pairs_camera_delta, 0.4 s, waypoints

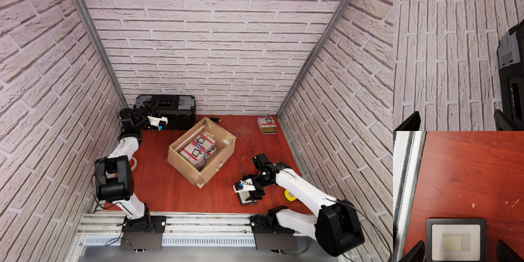R 246 309 807, -43 63 65, -20 -77 61, 74. L -200 -128 829, 58 -65 49, -5 57 82, 77. Camera 893, 2 -63 -78

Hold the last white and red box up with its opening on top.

R: position x=+85 y=-97 z=+80 rotation rx=+22.6 ry=+10.5 rz=+5.7 grip=-39 | L: grip=+1
